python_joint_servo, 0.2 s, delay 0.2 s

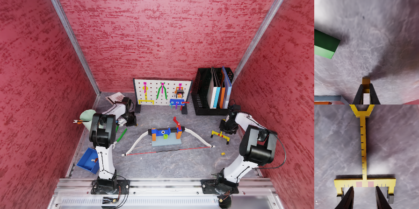R joints -18 101 68 -48 1 9, 327 -422 52, 13 -8 -99, -47 -88 1, 32. L joints -6 119 85 -50 18 -104, 399 210 26, 6 -32 -95, 99 13 2, 11. Camera -111 64 879, 63 -2 -77, -1 -100 2
right.servo_j([-0.322, 1.766, 1.187, -0.840, 0.020, 0.166])
right.gripper.move(0.032)
left.servo_j([-0.104, 2.083, 1.482, -0.878, 0.317, -1.821])
left.gripper.move(0.011)

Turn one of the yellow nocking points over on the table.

left.servo_j([-0.126, 2.040, 1.549, -0.977, 0.272, -1.750])
left.gripper.move(0.000)
